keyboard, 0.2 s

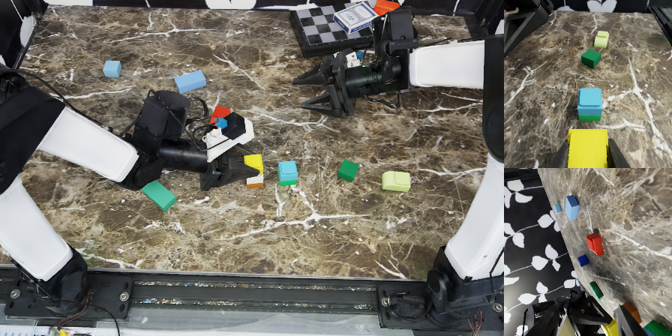R 99 582 519, -88 45 16, 38 87 -33, 50. L -3 625 385, 90 41 10, 11 1 -99, 31. Camera 689, 0 86 52, 100 0 0

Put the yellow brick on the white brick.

L> a5 f11 s3 k2 j2 x31
